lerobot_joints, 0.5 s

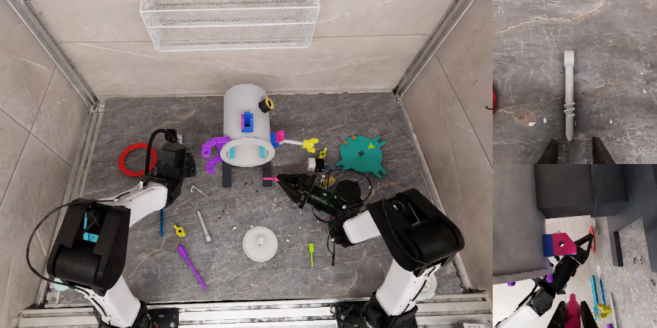R joints 18 112 26 82 -40 92, 353 -83 106, 53 85 -6, -11 -1 -99, 13. L joints -14 109 54 9 -14 -15, 465 223 39, 72 5 -69, 10 -99 4, 26. Camera 33 30 838, 45 -2 -89, -4 -100 0
{"right_j1.pos": 17.7, "right_j2.pos": 112.3, "right_j3.pos": 26.2, "right_j4.pos": 82.1, "right_j5.pos": -40.4, "right_j6.pos": 92.0, "right_grip.pos": 14, "left_j1.pos": -13.7, "left_j2.pos": 108.7, "left_j3.pos": 54.3, "left_j4.pos": 9.5, "left_j5.pos": -13.8, "left_j6.pos": -15.3, "left_grip.pos": 28}

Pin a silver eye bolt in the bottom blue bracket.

{"right_j1.pos": 15.7, "right_j2.pos": 115.6, "right_j3.pos": 30.5, "right_j4.pos": 81.6, "right_j5.pos": -44.5, "right_j6.pos": 92.0, "right_grip.pos": 0, "left_j1.pos": -13.2, "left_j2.pos": 111.3, "left_j3.pos": 56.3, "left_j4.pos": 13.2, "left_j5.pos": -16.2, "left_j6.pos": -13.1, "left_grip.pos": 30}
